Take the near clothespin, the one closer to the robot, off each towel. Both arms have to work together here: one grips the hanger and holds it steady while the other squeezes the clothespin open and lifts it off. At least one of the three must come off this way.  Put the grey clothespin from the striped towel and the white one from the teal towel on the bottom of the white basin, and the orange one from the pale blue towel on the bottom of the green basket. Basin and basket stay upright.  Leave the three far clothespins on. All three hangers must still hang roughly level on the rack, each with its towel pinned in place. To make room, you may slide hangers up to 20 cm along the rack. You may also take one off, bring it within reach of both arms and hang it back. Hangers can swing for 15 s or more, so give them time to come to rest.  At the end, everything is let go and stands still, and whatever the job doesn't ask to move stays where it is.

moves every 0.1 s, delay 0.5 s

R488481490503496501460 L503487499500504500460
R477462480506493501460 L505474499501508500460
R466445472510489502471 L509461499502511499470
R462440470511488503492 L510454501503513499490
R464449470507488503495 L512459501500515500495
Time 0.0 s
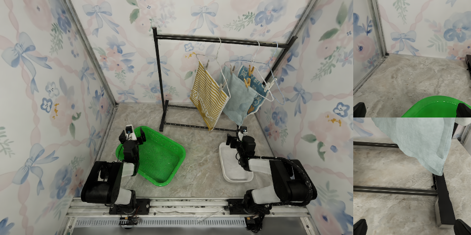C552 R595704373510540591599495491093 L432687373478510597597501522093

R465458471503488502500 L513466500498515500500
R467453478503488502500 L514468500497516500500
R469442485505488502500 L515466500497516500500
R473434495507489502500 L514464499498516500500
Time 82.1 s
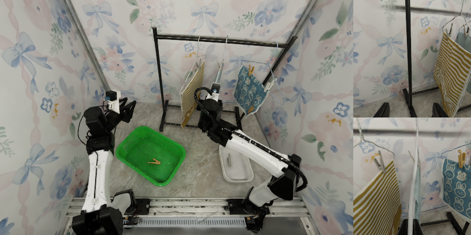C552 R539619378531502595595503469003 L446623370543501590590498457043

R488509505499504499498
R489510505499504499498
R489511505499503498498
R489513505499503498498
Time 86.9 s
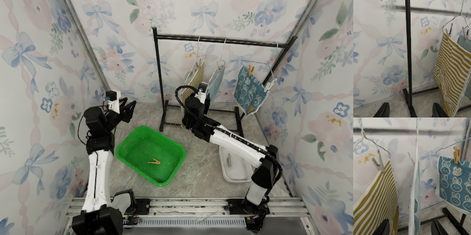C552 R531622381542501591591503458044 L446623370543501590590498457043

R504482457504484502500
R510483464503486501500
R521484475503488502500
R530490485502490501500
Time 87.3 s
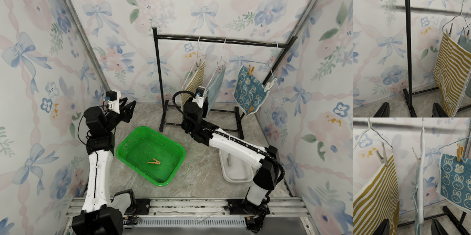C552 R527627375536501593593498464044 L446623370543501590590498457043

R538497489501491499500
R530496494501493499500
R532496495501493499500
R532499494500492498500
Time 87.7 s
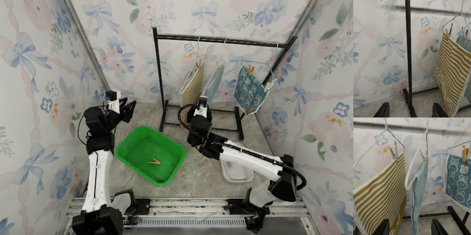C552 R529623363523500597597500477044 L446623370543501590590498457043

R538504493499492496500
R530500494500493497500
R529500493500492498500
R529504494499491497500
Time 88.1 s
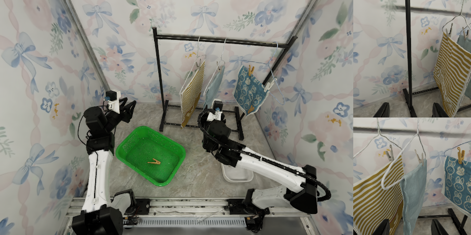C552 R540622359517498599599502483044 L446623370543501590590498457043

R536508493498491496500
R527504494499492497500
R525503493499491497500
R525506493498490497500
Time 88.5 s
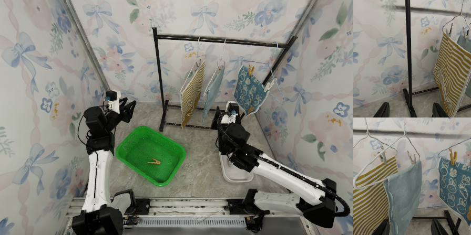C552 R552622357512497599599502488044 L446623370543501590590498457043

R533511493497489496500
R524508492498490497500
R520507491498488498500
R519509492497487498500
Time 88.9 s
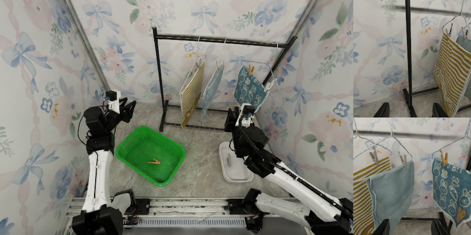C552 R564622354508496600600501492044 L446623370543501590590498457043

R529511493497487498500
R518510494496488499500
R512509493497484499500
R510508493497482500500
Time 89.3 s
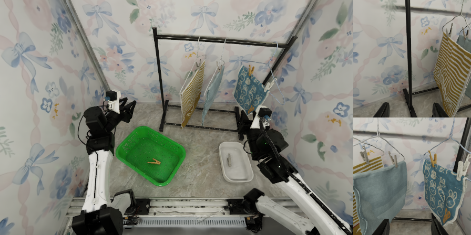C552 R577622351504494600600499496044 L446623370543501590590498457043

R524507491498484500500
R511505491498484501500
R505503495499481500500
R507501499500480500500
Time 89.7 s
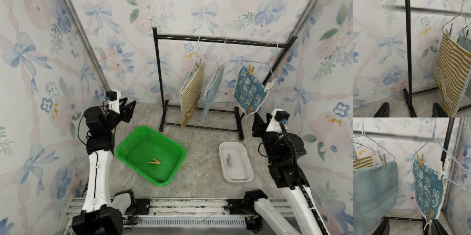C552 R590624350501495600600496499044 L446623370543501590590498457043

R522500501500484500500
R516498501501486500500
R507494501502485499500
R502489500504486498500
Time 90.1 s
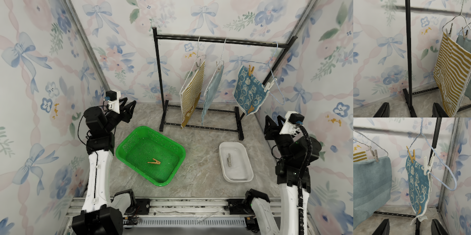C552 R602626348497497600600496503044 L446623370543501590590498457043

R506487500504490497500
R507486499504492497500
R505485499503494497500
R504483498504495497500
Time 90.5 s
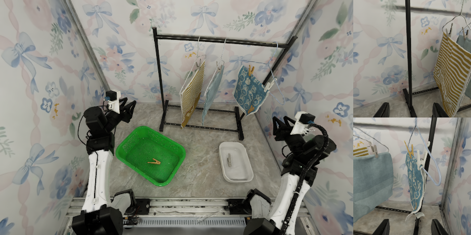C552 R613629350490501600600500510044 L446623370543501590590498457043

R503482498504496497500
R504484498503497497500
R505485499503497497500
R506485499503498497500
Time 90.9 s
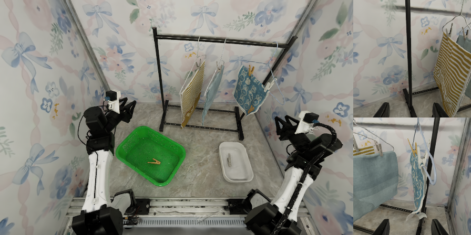C552 R618630351484500599599500516044 L446623370543501590590498457043

R504487498502498498500
R501487497502498498500
R499487496502499498500
R498487496502499498500
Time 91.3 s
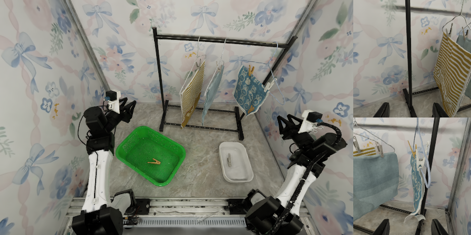C552 R620629352481499598598499519044 L446623370543501590590498457043

R499488496
R499488497
R499490497
R499495498
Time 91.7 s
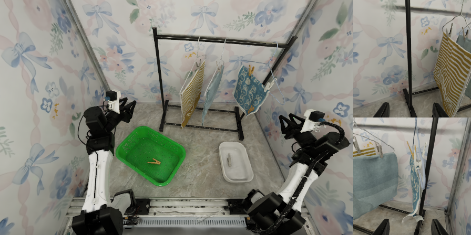C552 R621629352480499598598499520044 L446623370543501590590498457043

hold
hold
hold
R503499509500501499492
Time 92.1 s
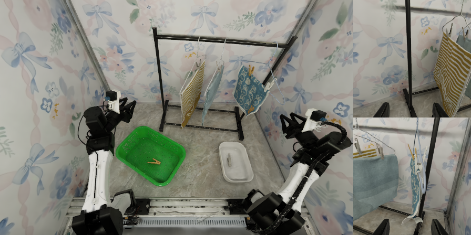C552 R621626352480498598598497520044 L446623370543501590590498457043

R506499518500502499492
R508498525500502498495
R510500529500503498500
R508500527500504497500
